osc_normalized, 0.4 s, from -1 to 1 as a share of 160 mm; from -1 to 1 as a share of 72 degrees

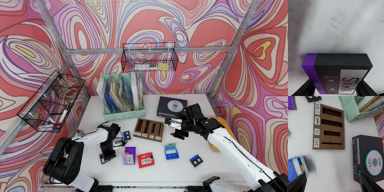R 290 -145 199, 44 45 -78, 90 -22 38, 82. L 194 270 18, -14 23 -96, -87 -49 1, 62. Camera -89 3 843, 70 3 -71, 1 -100 -3

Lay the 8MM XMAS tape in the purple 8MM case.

[0.000, 0.000, 0.000, 0.000, 0.000, 0.000, -0.82, 0.163, -0.132, 0.301, -0.038, -0.093, 0.028, 0.53]
